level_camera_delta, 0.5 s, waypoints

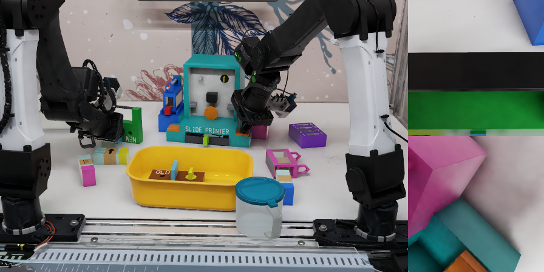R 98 418 1087, -21 88 43, 32 48 -82, 0. L -218 431 1097, 28 54 80, 94 1 -34, 25. Camera 467, 0 37 93, 100 0 0

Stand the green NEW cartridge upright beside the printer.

R500505501499501500500 L500499502500499500501
